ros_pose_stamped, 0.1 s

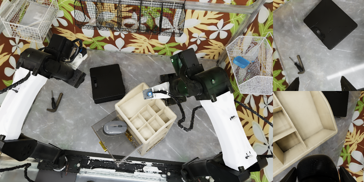R 249 -132 343, 38 35 -86, 83 28 48, 62. L 306 230 305, 45 -2 -89, -39 -90 -18, 66. Camera -91 -46 887, 52 2 -86, 9 -100 3
right_pose: {position: {x: 0.2485, y: -0.1319, z: 0.3434}, orientation: {x: 0.540, y: 0.799, z: 0.259, w: 0.060}}
right_gripper: {position: 0.0624}
left_pose: {position: {x: 0.3061, y: 0.2302, z: 0.3054}, orientation: {x: -0.948, y: 0.218, z: -0.229, w: 0.045}}
left_gripper: {position: 0.0655}

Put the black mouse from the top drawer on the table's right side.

right_pose: {position: {x: 0.2779, y: -0.1547, z: 0.3401}, orientation: {x: 0.554, y: 0.787, z: 0.263, w: 0.057}}
right_gripper: {position: 0.0223}
left_gripper: {position: 0.0664}
